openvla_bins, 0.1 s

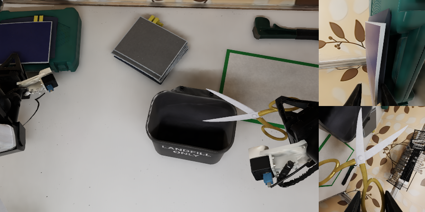R 220 6 632, -33 -53 78, -44 -65 -63, 35. L -382 -118 967, -6 -84 54, 4 54 84, 29. Camera 908, -4 -39 -92

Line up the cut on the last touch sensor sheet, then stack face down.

128 128 128 128 128 128 0 128 128 128 129 128 129 82
